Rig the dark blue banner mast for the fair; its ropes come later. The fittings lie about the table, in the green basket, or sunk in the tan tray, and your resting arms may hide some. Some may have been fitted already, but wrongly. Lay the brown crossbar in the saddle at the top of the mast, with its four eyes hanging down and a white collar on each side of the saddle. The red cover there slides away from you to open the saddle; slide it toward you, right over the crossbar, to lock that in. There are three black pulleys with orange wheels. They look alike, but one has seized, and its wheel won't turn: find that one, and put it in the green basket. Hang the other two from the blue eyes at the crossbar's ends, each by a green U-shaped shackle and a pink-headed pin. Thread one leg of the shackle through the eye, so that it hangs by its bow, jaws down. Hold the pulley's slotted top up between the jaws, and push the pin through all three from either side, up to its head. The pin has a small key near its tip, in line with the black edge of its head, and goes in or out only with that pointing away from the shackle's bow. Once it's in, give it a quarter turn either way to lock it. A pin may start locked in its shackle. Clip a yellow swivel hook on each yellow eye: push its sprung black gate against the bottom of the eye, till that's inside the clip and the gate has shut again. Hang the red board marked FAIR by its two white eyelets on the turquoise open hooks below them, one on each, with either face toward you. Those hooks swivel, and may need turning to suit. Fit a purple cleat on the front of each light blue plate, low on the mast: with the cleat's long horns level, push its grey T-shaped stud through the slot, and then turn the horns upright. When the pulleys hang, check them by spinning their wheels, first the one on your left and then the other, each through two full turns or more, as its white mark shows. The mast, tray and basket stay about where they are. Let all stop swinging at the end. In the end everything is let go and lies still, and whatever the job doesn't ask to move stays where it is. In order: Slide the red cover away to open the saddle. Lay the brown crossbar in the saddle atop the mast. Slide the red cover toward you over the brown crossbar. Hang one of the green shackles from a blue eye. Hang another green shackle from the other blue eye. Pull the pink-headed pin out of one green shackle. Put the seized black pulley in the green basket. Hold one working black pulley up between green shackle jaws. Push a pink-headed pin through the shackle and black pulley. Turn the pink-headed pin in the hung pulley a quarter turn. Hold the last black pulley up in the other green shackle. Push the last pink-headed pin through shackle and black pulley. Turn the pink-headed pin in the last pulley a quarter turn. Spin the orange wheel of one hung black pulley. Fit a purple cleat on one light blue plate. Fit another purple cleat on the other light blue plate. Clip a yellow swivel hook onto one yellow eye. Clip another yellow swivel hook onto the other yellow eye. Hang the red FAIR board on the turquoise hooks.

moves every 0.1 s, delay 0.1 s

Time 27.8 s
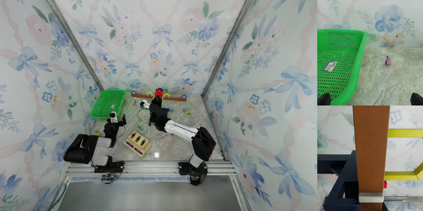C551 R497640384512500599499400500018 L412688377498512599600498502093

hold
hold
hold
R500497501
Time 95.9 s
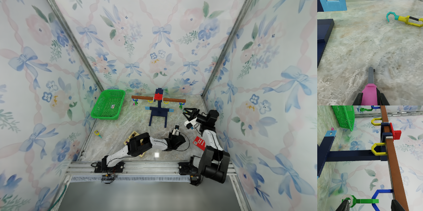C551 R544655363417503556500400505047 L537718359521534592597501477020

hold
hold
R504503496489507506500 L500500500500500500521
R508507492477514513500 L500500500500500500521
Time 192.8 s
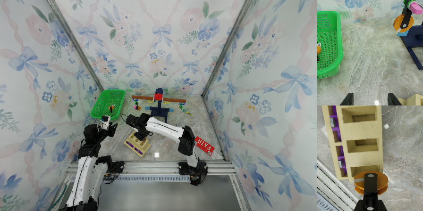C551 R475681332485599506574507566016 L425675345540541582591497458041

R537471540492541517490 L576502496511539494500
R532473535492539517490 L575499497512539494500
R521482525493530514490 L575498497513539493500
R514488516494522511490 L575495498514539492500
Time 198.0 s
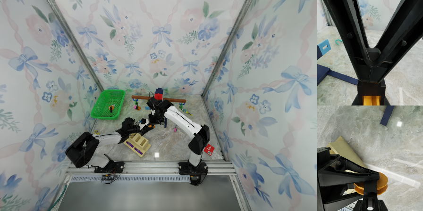C551 R487672346470595508593528524030 L486684345595521525525501403021

hold
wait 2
R507487497501500499500
R514475494501501499500
R528470484506504497509
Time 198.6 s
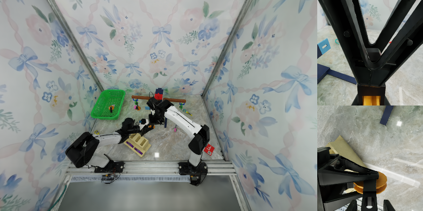C551 R488671345471595507593527524030 L486684345595521525525501403021

R540469475510507496509
R551490477514512493505
R554511486517515492500
R550538506519517491500
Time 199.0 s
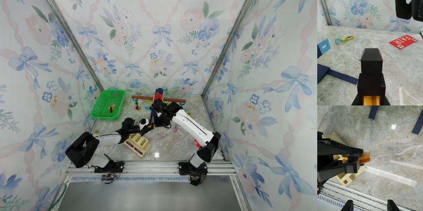C551 R502666336476595518596521519038 L486684345595521525525501403021

R543553524521519492500
R538556534524519493500
R536552539526520495500
R535547542528520496500
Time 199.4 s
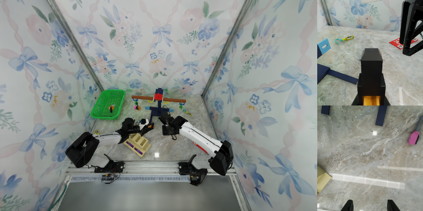C551 R518690336493595531600506506038 L486684345595521525525501403021

R535544543530520497500
R534543542529519497500
R534540541529519497500
R524525538526516498500
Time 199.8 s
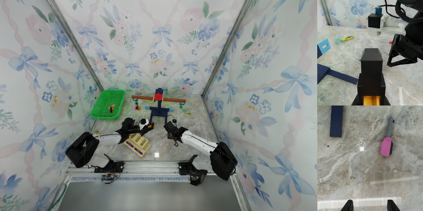C551 R533713342508587549599497488038 L486684345595521525525501403021

R516514535523513499500
R506499530518509501500
R503492524514506501500
R502489517510505501500
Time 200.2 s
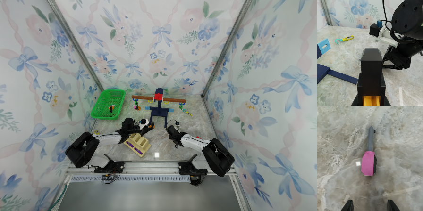C551 R535716347511581558598499482038 L486684345595521525525501403021

R503492512507504500500
R504494509505503499500
R505495507505503498500
R504496506504503498500
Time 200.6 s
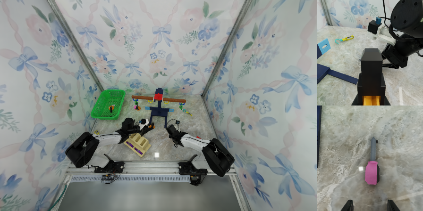C551 R535715349512578561598501480038 L486684345595521525525501403021

R503498503502502498500
hold
hold
hold
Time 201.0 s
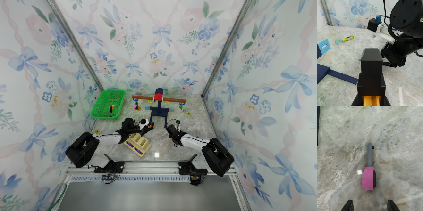C551 R536714350514577563598500479038 L486684345595521525525501403021

hold
hold
R499507507
R500514513500501500500
R501519518
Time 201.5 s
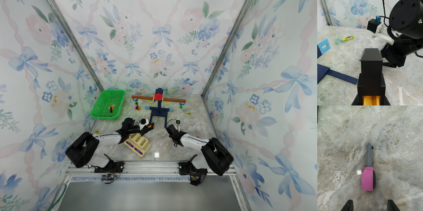C551 R537717351516577562597498477038 L486684345595521524525501403021

R500517520
R497511518503499503500
R495508515503498503500
R494504509502497503500
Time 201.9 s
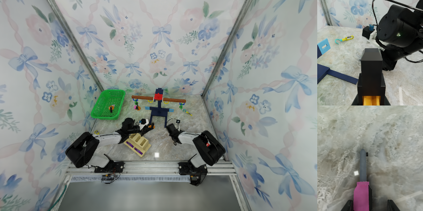C551 R538722356519576562597498474038 L486684345595521524525501403021

R494502505501497503500
R495501502500497502500
R496502500499497502500
R497502499499497502500
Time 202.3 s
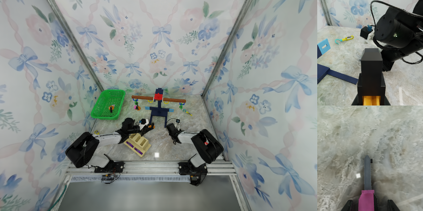C551 R537722357517575563597499474038 L486684345595521524525501403021

R497503499498497502500
R497503499498497501500
R498502498
R499501499
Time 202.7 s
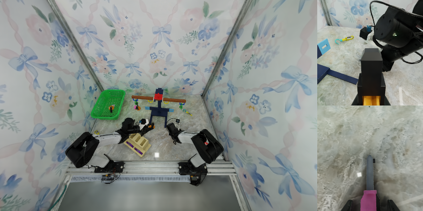C551 R537722357515576563597500477038 L486684345595521524525501403021

hold
hold
R501500499500501500472
R501500499500501500472
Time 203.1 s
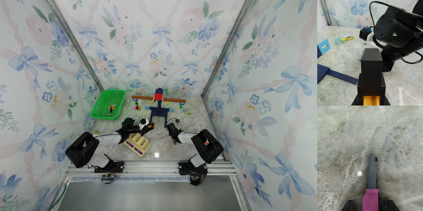C551 R536722357515577562597500477026 L486684345595521524525501403021

R501500499500501500485
R501500500500501500492
R501500500501501500492
R501500500500501500492
hold
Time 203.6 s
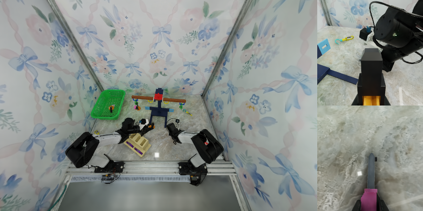C551 R536722357514577563597500477019 L486684345595521524525501403021

hold
hold
hold
R501487500
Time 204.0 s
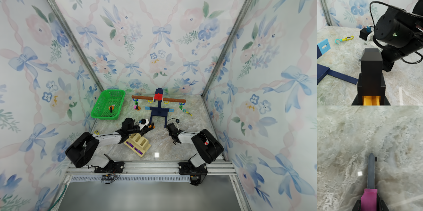C551 R537722357515577562597500477019 L486684345595521524525501403021

R501474500500501501490
R502467502502504510490
R501463508504507520490
R502468511506510532490
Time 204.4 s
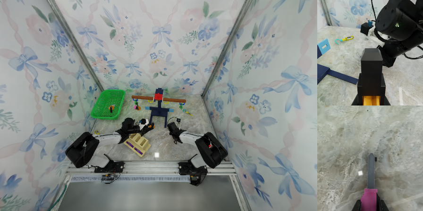C551 R539714358511576563595510471019 L486684345595521524525501403021

R500473512506510540490
R497471511509509546490
R495468510511507549490
R492458509515504551490 L524495513500503493490
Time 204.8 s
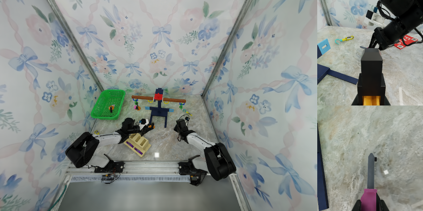C551 R544709359495574567580543458019 L486684345595521524525501403021

R492448510519502551490 L548491524500505487490
R493437504522498551490 L567488535501508481490
R495430499525495550490 L571485536501509478490
R496423485528489547490 L570481532502510476490
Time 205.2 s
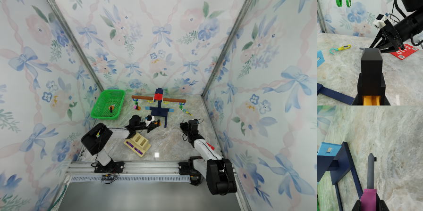C551 R550695360472549582539584463019 L507683357598507516517496401021

R495420473530483544490 L569480528502511475490
R491425458529477536490 L568491519501512476490
R485432447527472529490 L567504513499513478490
R478449449522471518490 L563515509498514481490
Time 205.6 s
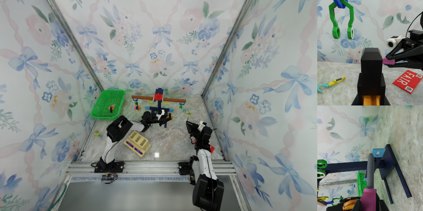C551 R555679352458515589507599487019 L529679365599485505505497400021

R474464454516472509490 L561519507497514483490
R475476468511477502490 L546518504497511487490
R480484479507483499490 L532516501496509491490
R485489488506489497490 L515515499495505496490
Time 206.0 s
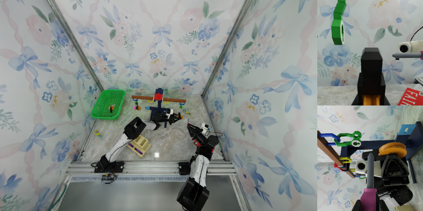C551 R551671342442500582497600498019 L547682367595470491490499400021

R490492492505492497490 L506513500496502499490
R493493494505495496490 L501516501496500501490
R494494495505495496490 L501517501496499501490
R496496497504497497490 L501515511497499501490
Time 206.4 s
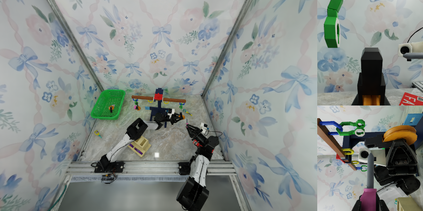C551 R549670341438499578498600500019 L548681367594467489488498401021

R497497498503498497490 L501514520497498501490
L501512527497498501490
L501513530497498502490
L500515528496499503490
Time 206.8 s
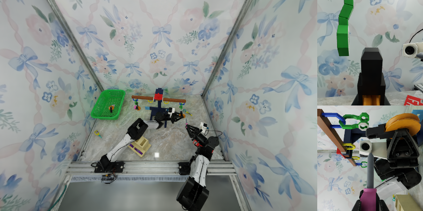C551 R549669340436498577500600503019 L549678372593464488488502401021

L501518524495499504490
L503522515494500505490
L504523509494500505490
L503523506494499504490
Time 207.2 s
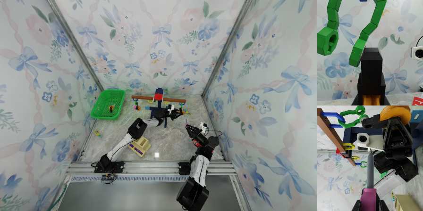C551 R549670340436498577501600503019 L548678376593464488488501401021

L502522506495499504490
R501498501 L502520506495499504490
R501498501 L502518505495499503490
R501498501 L501512504497499502490
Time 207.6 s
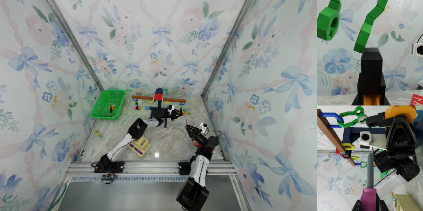C551 R549670340436499577500600502019 L549683376594467489487497401021

R501498501 L499503503
R501498501 L499497503
R501498501 L499495502
R501498501 L499495502
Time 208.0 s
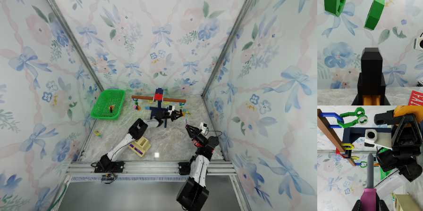C551 R549670340436499577500600502019 L549685377594468490488496401021

R501498500 L499496501
R501498500 L499496500
L499496500
L499496500
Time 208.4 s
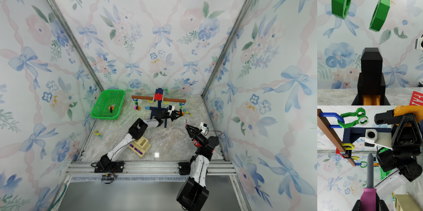C551 R549670340436498577501600503019 L549684377594468491488495401021

L499496499
L500496499
L500497499
L500497499
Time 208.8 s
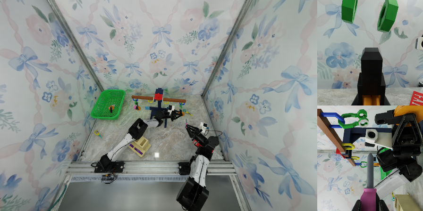C551 R549669340436498577501600503019 L549684377594468491489495401021

L500496499
L500497499
L500497499
L500497499
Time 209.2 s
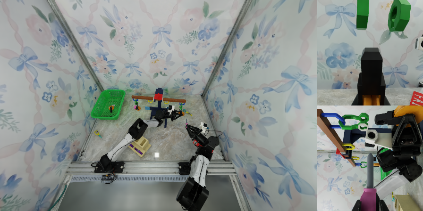C551 R549669340436498577501600503019 L549684377594467491489496401021

L500497499
L500498499
hold
hold
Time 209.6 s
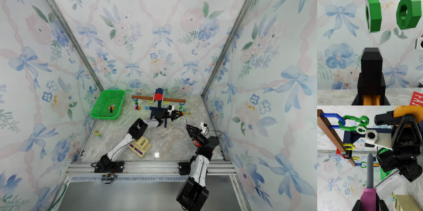C551 R549669340436498577501600503019 L549684377594467490489496401021

hold
hold
hold
hold
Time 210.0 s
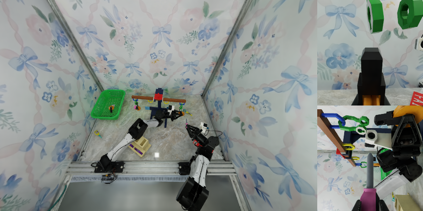C551 R549669340436498577501600503019 L549684377594467490489496401021

hold
hold
hold
hold
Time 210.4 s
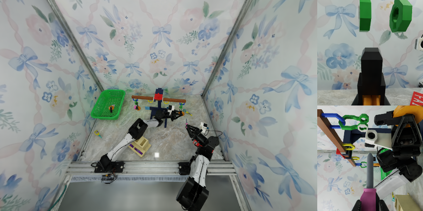C551 R549669340436498577501600503019 L549684377594467490489496401021

hold
hold
hold
hold
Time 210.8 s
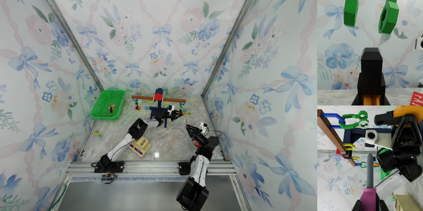C551 R549669340436498577501600503019 L549684377594467490489496401021

hold
hold
hold
hold
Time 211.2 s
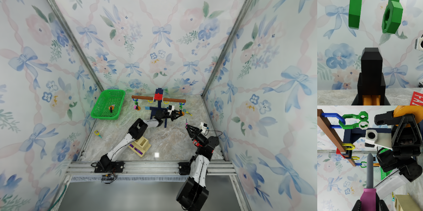C551 R549669340436498577501600503019 L549684377594467490489496401021

hold
hold
hold
hold
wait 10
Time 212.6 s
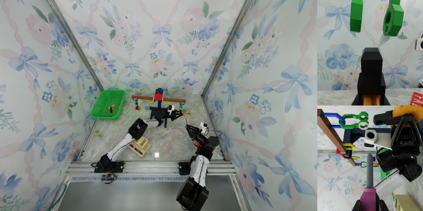C551 R549669340436498577501600503019 L549684377594467490489496401021

hold
hold
hold
hold
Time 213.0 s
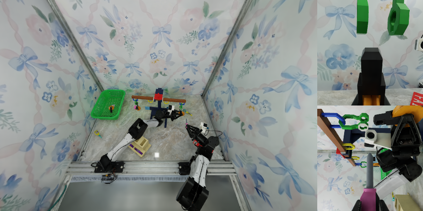C551 R549669340436498577501600503019 L549684377594467491489496401021

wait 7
R488493513500497500490 L501497498500496499490
R476486526501493500490 L503494497500491498490
R476485529501493500490 L502493499501491498490
R486489527501499500490 L503490499502494497490
R499494517503504499490 L502491500503496497490
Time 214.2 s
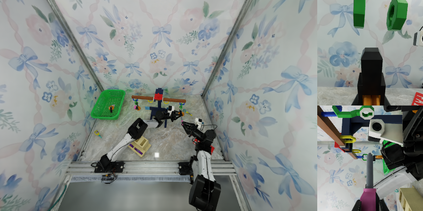C551 R541667347428499569498600499019 L549683376595468495493495400021

R501494510504504498490 L500495502502497498490
R501496506503503498490 L500497503501497498490
R501497504502502498490 L500497502
R500498508 L500498502
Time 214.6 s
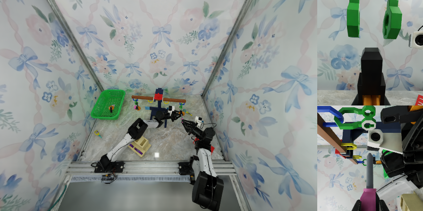C551 R542665349430499571499600501019 L549683377594467497495496400021

R500499513
R500500517
R500500519
R500499518
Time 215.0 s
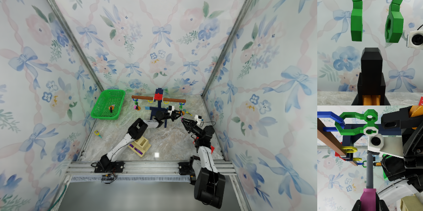C551 R542666353430500571499600499019 L549682377594466498497496400021

R500495517504501499490
R501495514504501499490 L501496498
R501495512504501499490 L500491498501501499490
R500496507504501499490 L500487499502500499490
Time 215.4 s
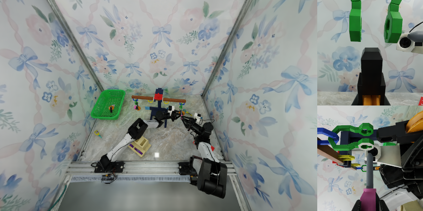C551 R542666357430499572499600500019 L549682377594466498497497400021

R499496504503500499490 L499482499503500498490
R499497502 L498479499503500498490
R499498502 L498477499503500497490
R498499501 L499483499
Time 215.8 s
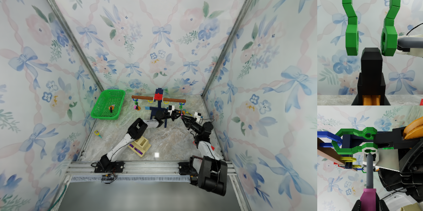C551 R542665358430499572500600502019 L549677377593464497497499400021

R498499501 L499490499
L500494500
L500495500
L500494504499499500490
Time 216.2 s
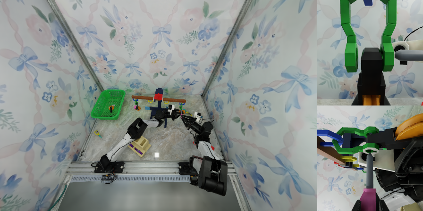C551 R542665358430498571500600502019 L549677377593463497497500400021

L500494507498497499490
L500494507498497499490
L500495506
L500495504
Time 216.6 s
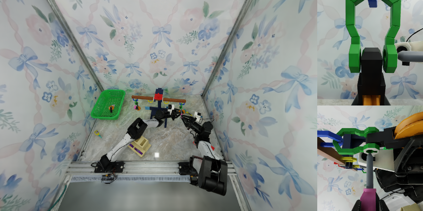C551 R542665358430498572500600503019 L549676378593463500499499400021

L500495503
L501496502
L501496502
L501496502
L500497501
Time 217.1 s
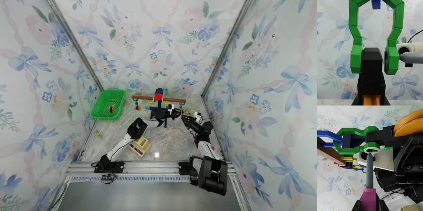C551 R542665358430498572500600503019 L549676378593462500500498400021

L500498501
hold
hold
hold
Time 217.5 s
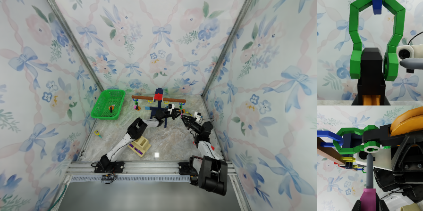C551 R542665358430498572500600503019 L549675378593463500500498400021

hold
L500501491503505501490
L499501481506510502490
L499501482506509502490
L499500486505507501490
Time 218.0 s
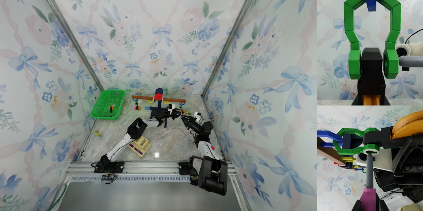C551 R542665358430498572500600503019 L549676376593464495494500400021

L498499491504504500490
L498500493503503500490
L498500494503503499490
L499500494503503499490
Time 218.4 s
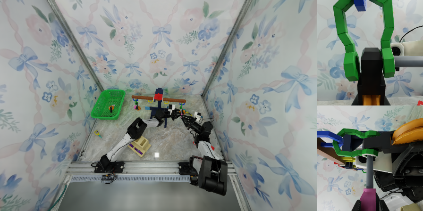C551 R542665358430498571500600503019 L549676375593464493493501400021

L498499495503502499490
L498499495503502499490
L499500496
R501502500
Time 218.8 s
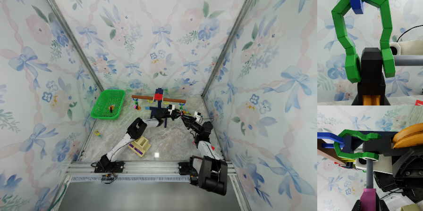C551 R541665358430498571501600503019 L549675374593464491491502400021

R501502500
R501502500
R500502500
R500502500
R501502500
R501502500
R500503500
R499503500 L500502500
R500503500 L500502500
R501503500 L500502500
R501503500 L500502500
R500503500 L500502500
R499503500 L500502500
R499502500 L500502500
R500502500 L500502500
R501502500 L500502500
R500502500 L500502500
R500502500 L500502500
R500502500 L500502500
R500502503 L500502500
R500502506 L500502500
R501502508
